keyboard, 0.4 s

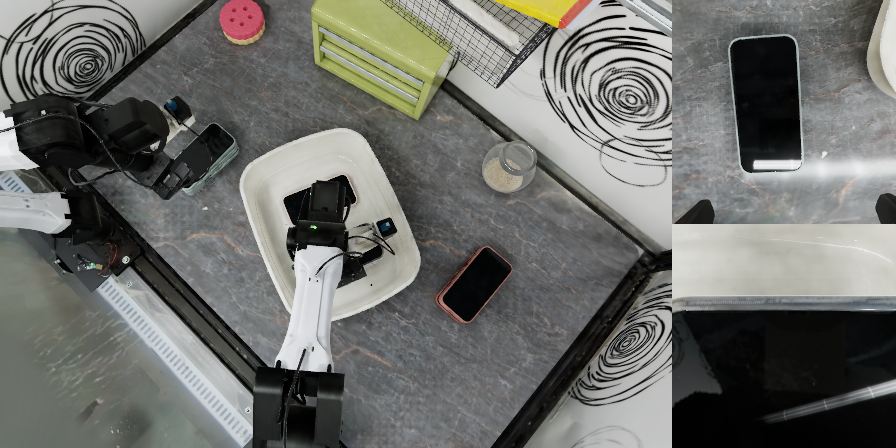R 15 851 149, 22 97 8, 38 -1 -92, 76. L -305 755 305, 22 94 24, 73 0 -68, 94. Camera 902, 0 97 24, 100 0 0

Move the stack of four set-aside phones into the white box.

R> d1 f18 w1 x13
